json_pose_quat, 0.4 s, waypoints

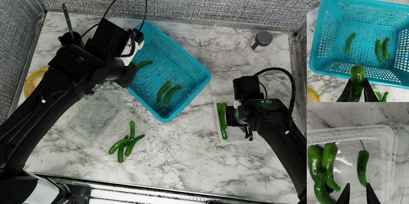R 332 -292 53, 17 -23 -96, 9 -97 25, 24. L 409 105 198, 42 -21 -88, -49 -87 -3, 18. Camera 148 -3 756, 28 3 -96, 11 -99 0
{"right": {"position": [0.332, -0.292, 0.053], "rotation": [0.120, 0.988, 0.053, 0.081], "gripper": 0.024}, "left": {"position": [0.409, 0.105, 0.198], "rotation": [0.050, 0.937, -0.250, 0.239], "gripper": 0.018}}

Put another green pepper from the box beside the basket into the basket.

{"right": {"position": [0.341, -0.299, 0.032], "rotation": [0.122, 0.990, 0.039, 0.053], "gripper": 0.023}, "left": {"position": [0.476, 0.089, 0.083], "rotation": [0.044, 0.943, -0.274, 0.185], "gripper": 0.016}}
